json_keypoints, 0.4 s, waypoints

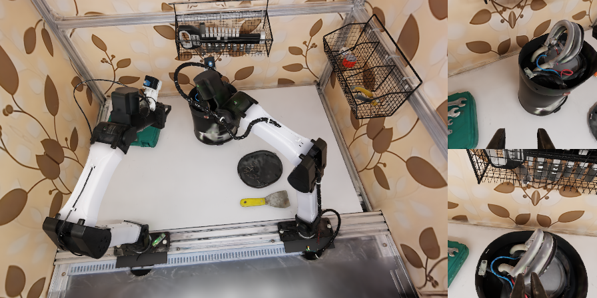R 429 6 349, 90 11 -43, 13 -99 0, 6. L 359 165 340, 76 -40 -52, -45 -89 3, 27. Camera -190 -1 956, 52 -2 -86, -8 -100 -2
{"right": {"points": [321.5, -7.6, 400.1, 427.7, 18.7, 349.0, 430.9, -6.7, 349.0]}, "left": {"points": [267.8, 212.9, 402.0, 348.0, 144.1, 340.6, 369.1, 185.9, 339.2]}}

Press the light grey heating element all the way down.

{"right": {"points": [321.6, -7.5, 400.1, 427.7, 18.7, 349.0, 430.9, -6.7, 349.0]}, "left": {"points": [262.7, 215.6, 401.8, 344.5, 151.8, 337.2, 364.1, 194.3, 337.0]}}
